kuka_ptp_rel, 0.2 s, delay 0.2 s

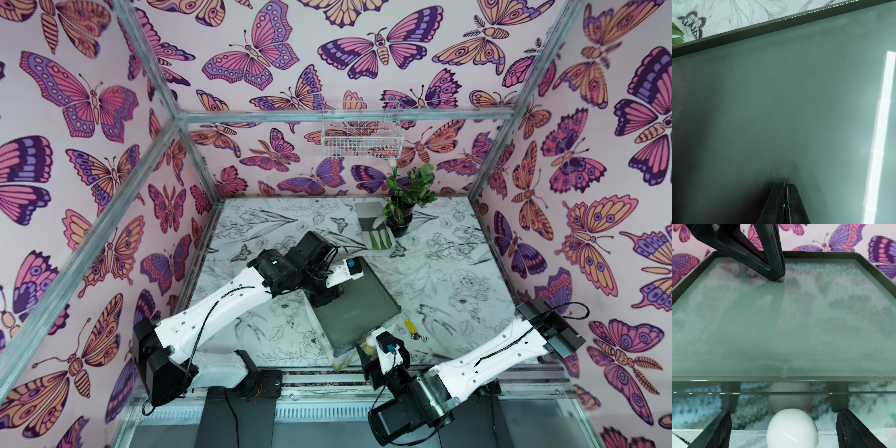R joints 114 75 45 -48 72 77, 59 -38 184, 84 44 -32, 47 -88 1, 67. L joints -48 72 69 -54 16 26, 177 38 223, 14 -57 -81, -98 -21 -1, 0. Camera -153 47 902, 64 0 -77, -1 -100 -1

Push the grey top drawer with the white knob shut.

R: PTP_REL {A1 4.02, A2 3.27, A3 2.44, A4 -13.69, A5 -2.33, A6 16.33}
R: GRIP(68.3)
L: PTP_REL {A1 -0.13, A2 -0.16, A3 -0.17, A4 0.22, A5 -0.26, A6 -0.01}
